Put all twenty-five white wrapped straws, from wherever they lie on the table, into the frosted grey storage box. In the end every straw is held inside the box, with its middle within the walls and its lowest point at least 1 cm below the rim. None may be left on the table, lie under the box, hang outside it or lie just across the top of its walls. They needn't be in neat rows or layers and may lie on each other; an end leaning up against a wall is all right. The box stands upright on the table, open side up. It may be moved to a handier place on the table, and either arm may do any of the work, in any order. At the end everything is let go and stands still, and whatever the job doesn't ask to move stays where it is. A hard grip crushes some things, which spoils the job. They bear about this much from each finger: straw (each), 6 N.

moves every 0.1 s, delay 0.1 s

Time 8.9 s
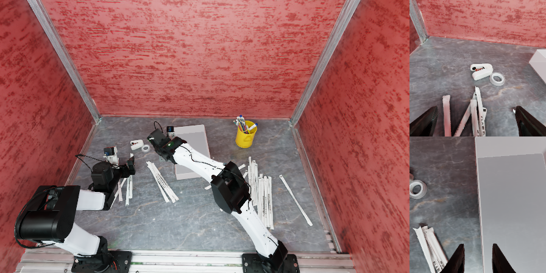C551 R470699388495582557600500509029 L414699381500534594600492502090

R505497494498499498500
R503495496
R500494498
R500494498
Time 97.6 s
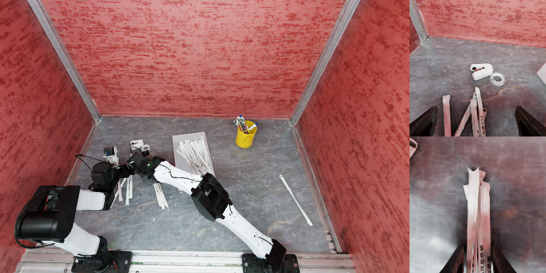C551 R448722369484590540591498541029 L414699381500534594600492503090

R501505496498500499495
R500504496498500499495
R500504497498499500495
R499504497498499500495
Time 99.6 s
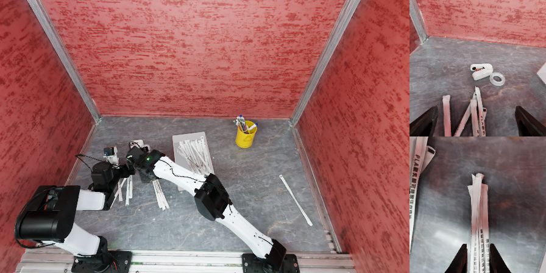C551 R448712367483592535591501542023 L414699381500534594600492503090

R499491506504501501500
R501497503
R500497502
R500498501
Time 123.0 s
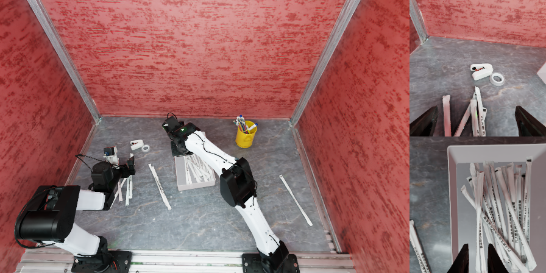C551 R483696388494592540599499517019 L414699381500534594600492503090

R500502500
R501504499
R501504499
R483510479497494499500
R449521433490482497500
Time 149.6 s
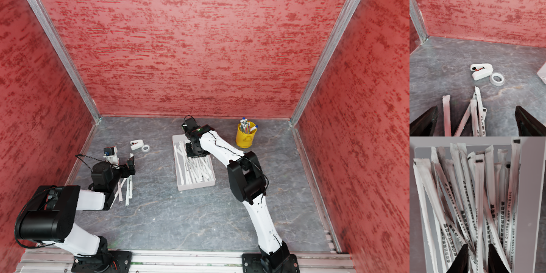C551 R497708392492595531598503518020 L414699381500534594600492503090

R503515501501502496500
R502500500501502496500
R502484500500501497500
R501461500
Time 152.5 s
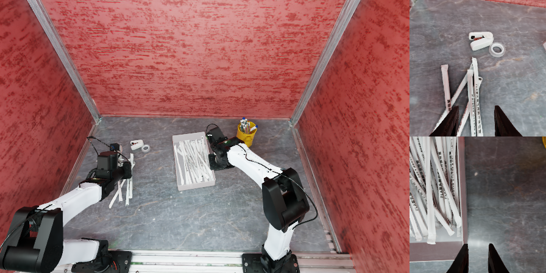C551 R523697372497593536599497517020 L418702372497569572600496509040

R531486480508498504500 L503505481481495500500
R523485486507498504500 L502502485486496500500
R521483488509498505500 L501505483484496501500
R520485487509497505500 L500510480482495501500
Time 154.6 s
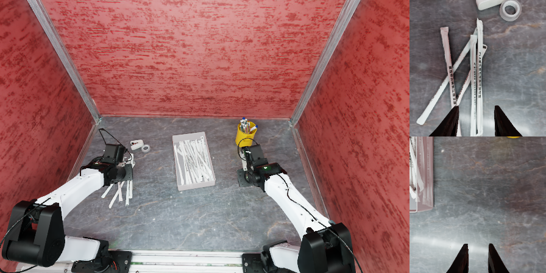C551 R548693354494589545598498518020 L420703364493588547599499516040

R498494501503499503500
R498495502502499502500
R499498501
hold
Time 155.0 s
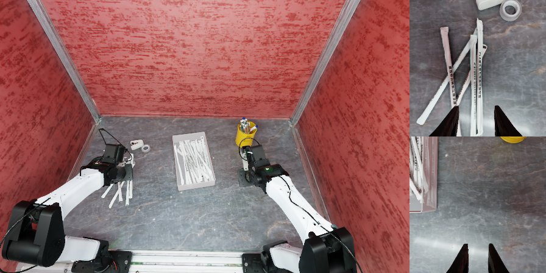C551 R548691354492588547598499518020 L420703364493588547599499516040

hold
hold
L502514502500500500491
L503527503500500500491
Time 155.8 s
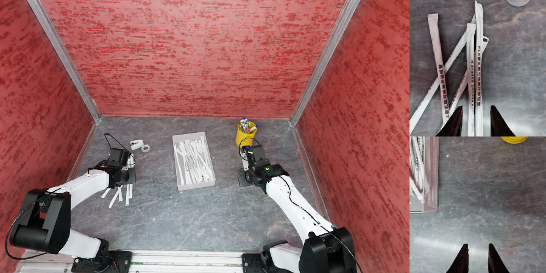C551 R548691354491588547598500519020 L420714364492589545599500516031

L502519501
L502519499
L501517498
L501515497
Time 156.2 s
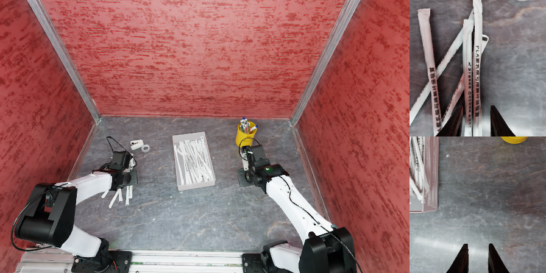C551 R548691354491588547598500519020 L421718366492588547599500516031

L501514496
L501514495
L501515495
L501513494
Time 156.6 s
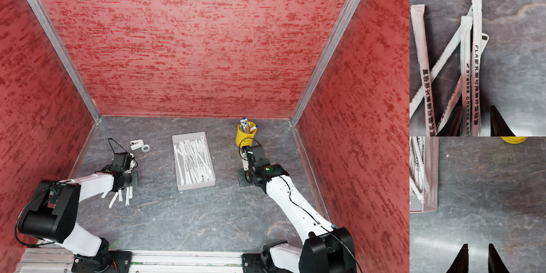C551 R548691354491588547598500519020 L421721366493587548599499516031

L501510494
L500510491
L500510490
L500510489
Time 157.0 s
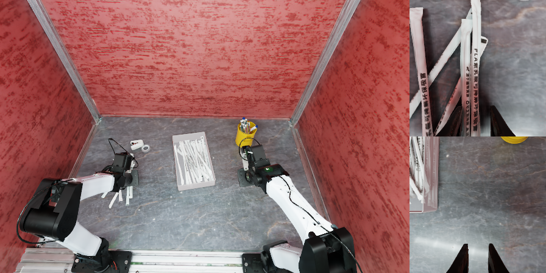C551 R548691354491588547598500519020 L421721367493586550599499516031

L500510489
L500510489497500500500
L500510488496500500500
L500510488495500499500
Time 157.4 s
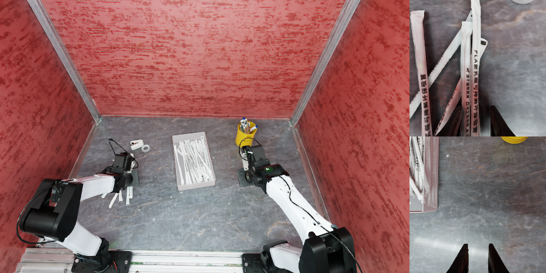C551 R548691354491588547598500519020 L421721368492585552599499517031

L500510488494500499500
L500510488494500499500
L500510488494500499500
L500510488494500499500
L500509488495500500500
L499506489495500500500
L499503489495500500500
L499502489495500500495
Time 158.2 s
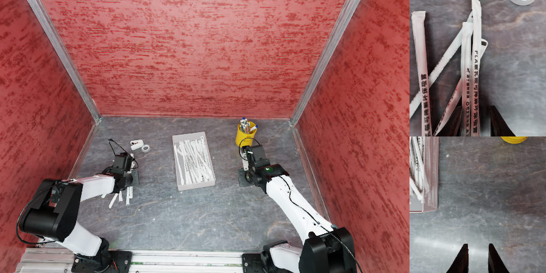C551 R548691354491588547598500519020 L421721368492585552599499517031

L499503489495500500495
L500503490495501500495
L501502491495501499495
L501503491495501499495
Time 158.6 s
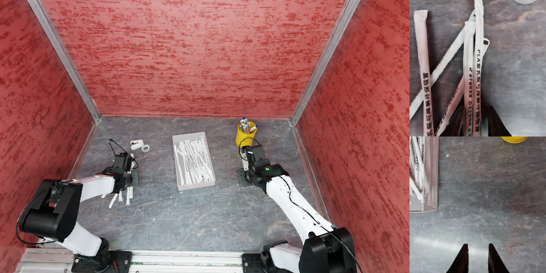C551 R548691354491588547598500519020 L420721367490585552598500518024

L502502491495501499495
L502503492496501499495
L502503493496501499495
L502502494496501499495
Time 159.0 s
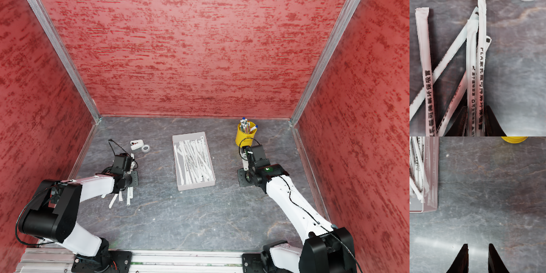C551 R548691354491588547598500519020 L420721367490586551598501518017

L503502494497501498495
L502502495497501498495
L502502495497501499495
L501502496498501499495
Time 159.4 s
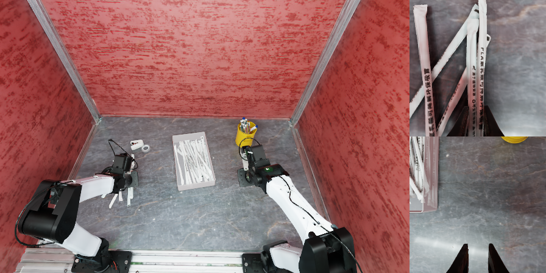C551 R548691354491588547598500519020 L421721366491586550598500517016

L501497498500501500509
L501492500501501500500
L500486503504500500500
L499480508507500500500
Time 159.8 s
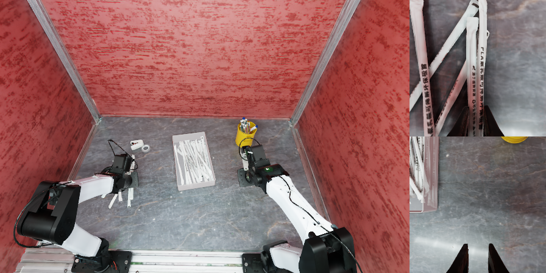C551 R548691354491588547598500519020 L421721364493588547599499516016

L498465512509499501500
L498450516511499501500
L497451522513498502500
L498456530516498502500
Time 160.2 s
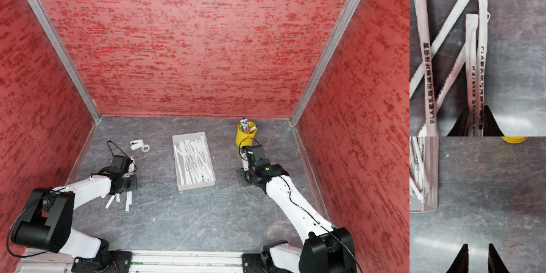C551 R548691354491588547598500519020 L422717359495591541599498515016

L497468531515498502500
L497473530515498502500
L498472532516498502500
L498471534517498502500
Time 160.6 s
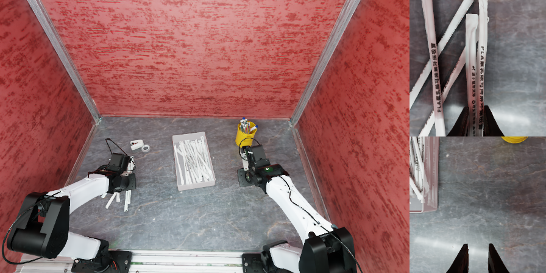C551 R548691354491588547598500519020 L422716358495591540599499515016

L498472533517498502500
L498476529515499501500
L499482522512499501500
L500489516509500500500
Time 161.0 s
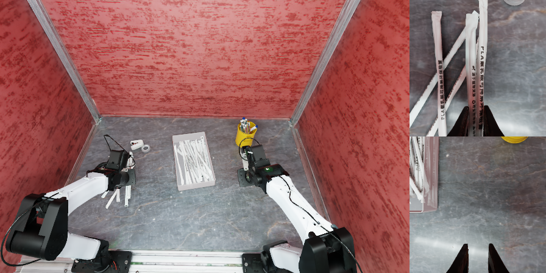C551 R548691354491588547598500519020 L421710364493587549599498516016

L500493511506500500500
L501496506503500500500
L500499502
hold
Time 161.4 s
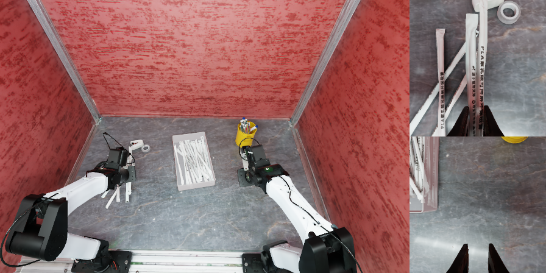C551 R548691354491588547598500519020 L421709366493584553599498517016

hold
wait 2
L502486500
L504472500
L519461506
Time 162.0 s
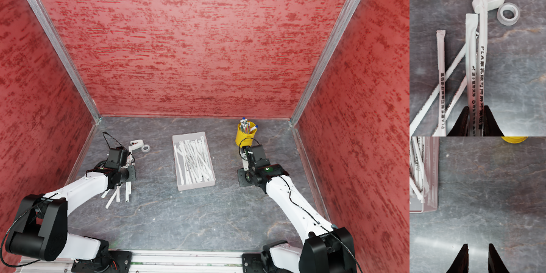C551 R548691354491588547598500519020 L421705368493584554599497517016

L533461507497501500500
L541480506494500501500
L539500503490498501500
L534516500488496502500
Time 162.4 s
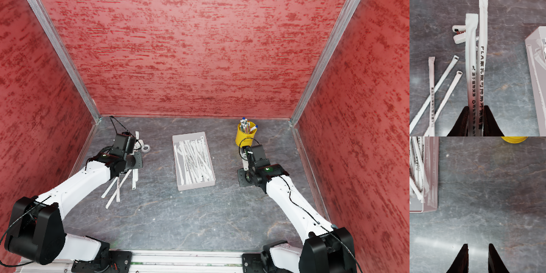C551 R548691354491588547598500519020 L435690375497581559599495512016

L533518501489495503500
L534513504492496503500
L535510507494496502500
L534510508495496502500
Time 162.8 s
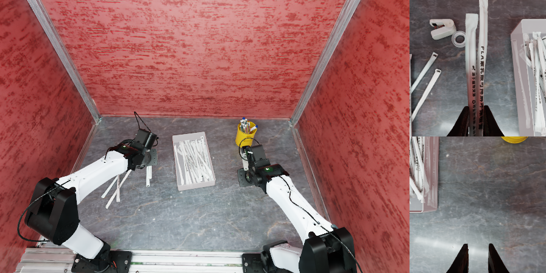C551 R548691354491588547598500519020 L449692378496584554599496512016

L534512508494496503500
L534513508494496503500
L535514508494496503500
L534515507494496504500
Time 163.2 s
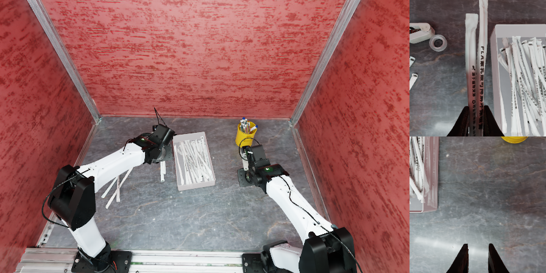C551 R548691354491588547598500519020 L463692383497585553599496513016

L533516507493496504500
L531524506493497505500
L529532504493497505500
L524537502493497505500
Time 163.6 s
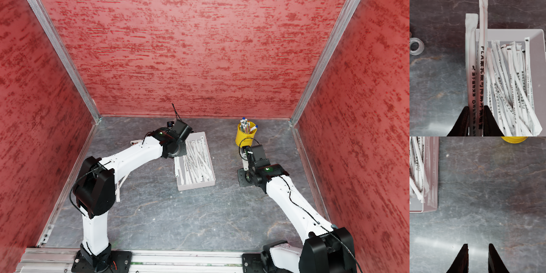C551 R548691354491588547598500519020 L477693388497585552599495514016

L517545499494497505500
L510550498495497505500
L502548497496498504500
L499545497497498504500
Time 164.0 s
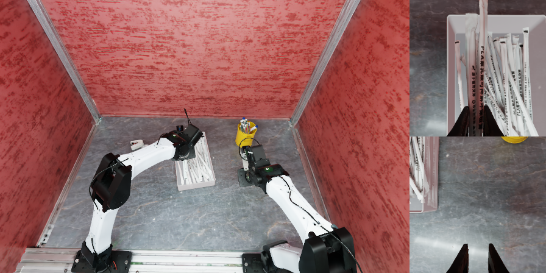C551 R548691354491588547598500519020 L483703389495586550599497515016

L496536495497498504514
L496528495497498504514
L496522494497499504509
L495521493496499504500
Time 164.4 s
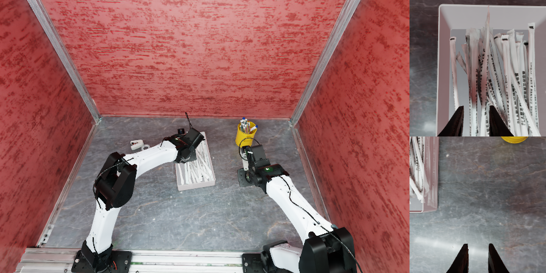C551 R548691354491588547598500519020 L483706390496586551599496515029

L494522492496499505500
L494522491495499505500
L494507492495499504500
L496487494496500503500
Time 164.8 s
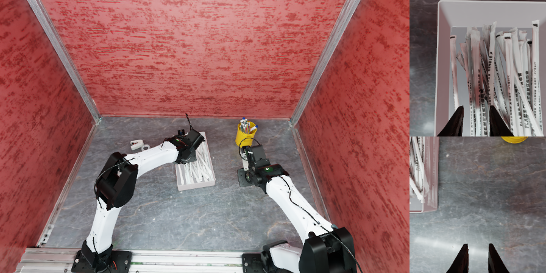C551 R548691354491588547598500519020 L482710389493587549599499516029

L497461496
L500441500
L499450499
L496467496
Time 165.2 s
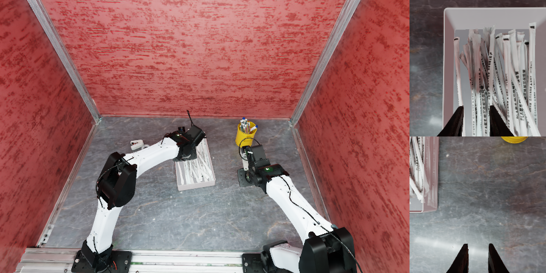C551 R548691354491588547598500519020 L483699390493587549599499516029

L493484492
L495486494
L497485497
L498484498
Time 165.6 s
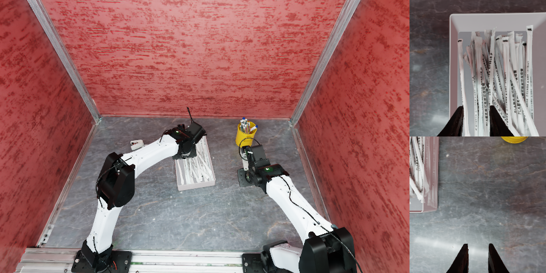C551 R548691354491588547598500519020 L482700388490588546599502516029

L499484500
L501484501503500498500
L501487502503500498500
L501492501
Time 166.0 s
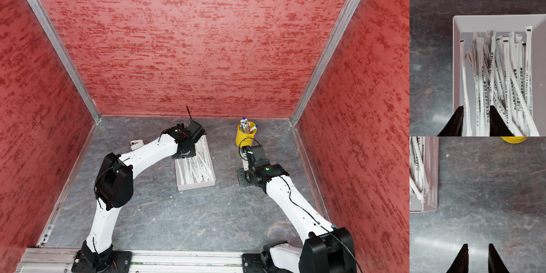C551 R548691354491588547598500519020 L482696388492588547599501516029

hold
L501502501
L500503501
L500503501
L500503501
L501503501
L501503501
L501503501
L501503500
L501503500
L496503501
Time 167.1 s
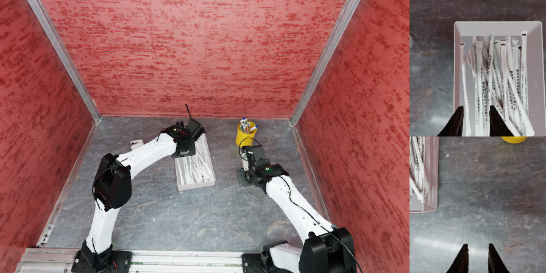C551 R548691354491588547598500519020 L482695388492587548599500516029

L484503502498501501500
L465503503496502502500
L443502502493504502500
L423498500493505500500
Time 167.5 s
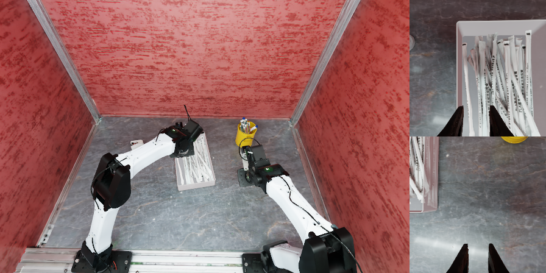C551 R548691354491588547598500519020 L475697389490589545599504516029

L414494495493508498500
L413496486494511497500
L418501478495515496500
L423507469496517496500
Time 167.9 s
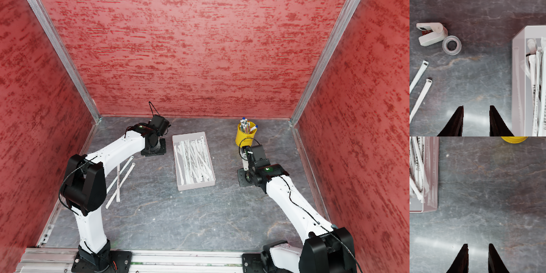C551 R548691354491588547598500519020 L442696387490591539599505515029

L430510463497518496500
L440512459500518495500
L451512459502518495500
L463513461503518495500
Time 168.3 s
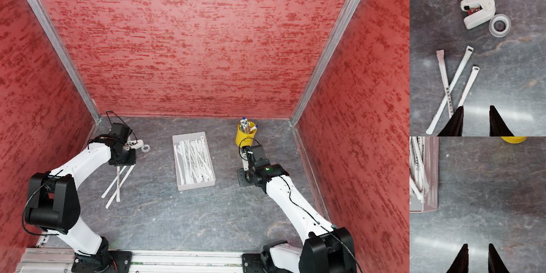C551 R548691354491588547598500519020 L416700373495593536600503506029

L475511467504517496500
L485509475505515496500
L495507484505512496500
L502503494504509496500
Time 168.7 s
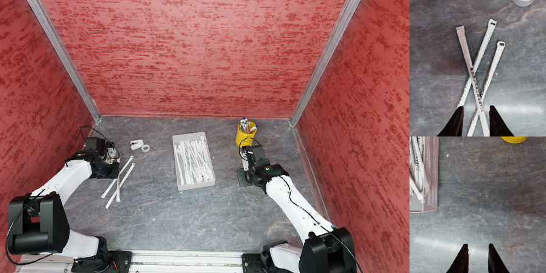C551 R548691354491588547598500519020 L407703362499592538600502497029

L505501499503507496500
L506501500502505497500
L505501499501504497500
L504502498501503497500
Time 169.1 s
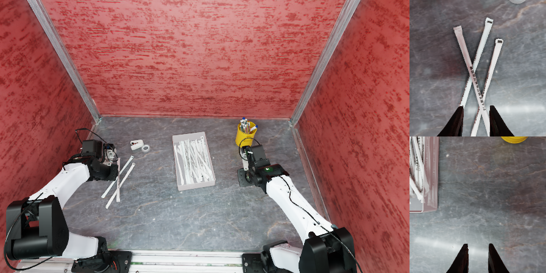C551 R548691354491588547598500519020 L407703363501592540600502493029

L504502498501502496500
L504502498501502497500
L503501498
L502500499
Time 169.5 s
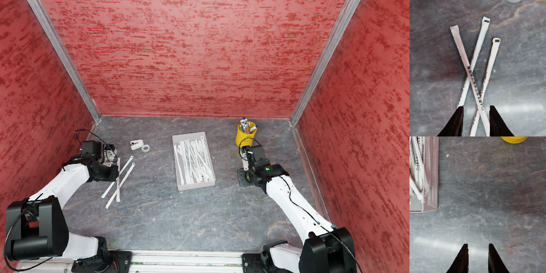C551 R548691354491588547598500519020 L408704362504592540600500491029

hold
hold
hold
hold
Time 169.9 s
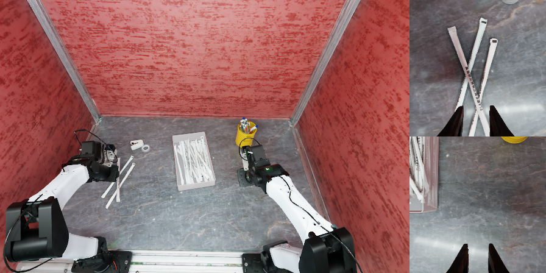C551 R548691354491588547598500519020 L408703362505591541599499490029

L499514505499499500532
L499528511499499500532
L499528510499499500517
L499533509
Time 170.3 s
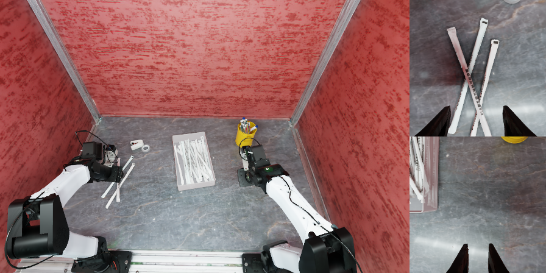C551 R548691354491588547598500519020 L408709363505592540599499490061

L499531509
L499528510
L500526507
L500517506
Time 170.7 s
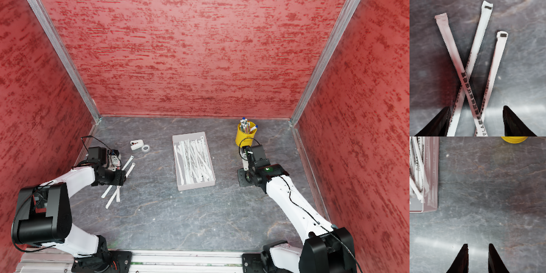C551 R548691354491588547598500519020 L408717364505592539599499490061

L500513506
L499512504
L500512502
L500512500
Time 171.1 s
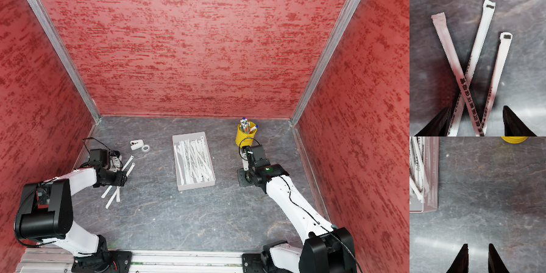C551 R548691354491588547598500519020 L408719366505591542599499490061

L500512499
L500511499
L500509499
L500508499498499500495
